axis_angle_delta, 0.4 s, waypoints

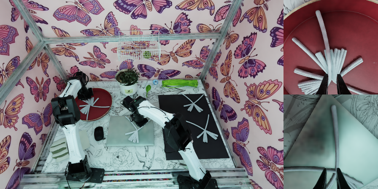R 306 29 58, 7 -4 -100, -73 -69 -2, 16. L 485 434 52, 18 7 -98, 42 -91 1, 15. Camera -102 -29 881, 62 6 -78, 8 -100 -2

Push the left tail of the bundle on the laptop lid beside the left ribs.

right position: 0.7 -0.8 1.5; rotation: 0.18 0.09 0.98 7.6; gripper: 0.1
left position: -4.8 -5.8 1.9; rotation: -0.73 0.37 -0.58 10.0; gripper: 0.0
